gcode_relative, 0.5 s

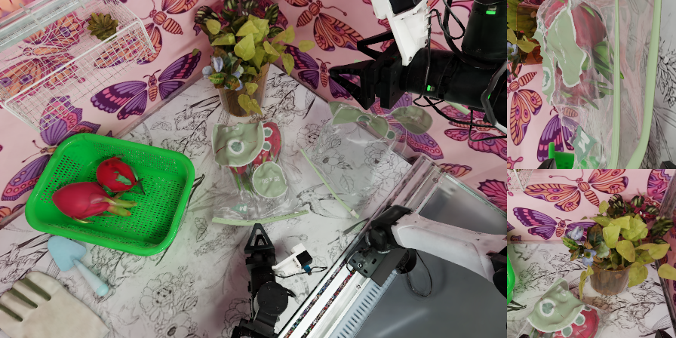R 273 -332 427, 91 1 -42, 2 -100 1, 70. L 231 -93 63, 71 -66 -24, -25 9 -96, 58. Camera 163 7 749, 27 -29 -92, -73 -69 1

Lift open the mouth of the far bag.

T1 G91 G1 X0.2 Y0.3 Z-1.2 A0.0 B0.4 C-0.1 S70.4
T2 G91 G1 X0.0 Y0.0 Z0.0 A0.0 B0.0 C0.0 S59.7
